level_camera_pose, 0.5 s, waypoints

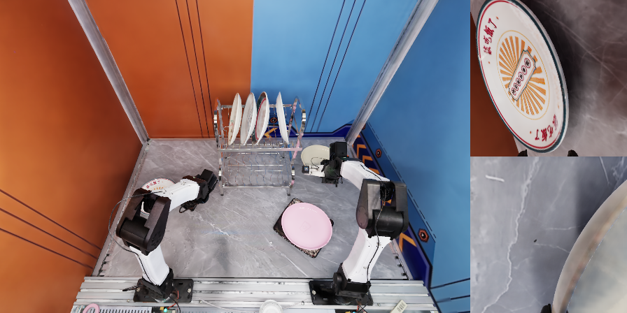R 394 820 568, 7 89 45, 12 -46 88, 4. L -264 815 446, -68 68 29, 62 74 -27, 26. Camera 889, -2 77 64, 100 2 0
R598705392507589545512454588004 L434704361432568529562574473026

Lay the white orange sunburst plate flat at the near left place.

R598705392507589545512454588000 L425717365432567530562574474027
